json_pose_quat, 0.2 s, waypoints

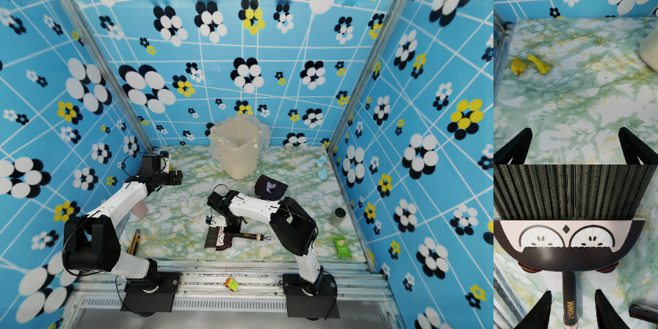R 198 -6 53, -1 -1 -100, 99 -11 -1, 46. L 415 301 161, 69 0 -73, 0 -100 0, 93. Camera -116 -71 874, 65 2 -76, 2 -100 -1
{"right": {"position": [0.198, -0.006, 0.053], "rotation": [0.001, 0.744, 0.668, -0.010], "gripper": 0.046}, "left": {"position": [0.415, 0.301, 0.161], "rotation": [0.001, -0.929, 0.002, -0.370], "gripper": 0.093}}

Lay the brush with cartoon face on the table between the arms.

{"right": {"position": [0.179, -0.034, 0.098], "rotation": [0.001, 0.744, 0.668, -0.012], "gripper": 0.047}}
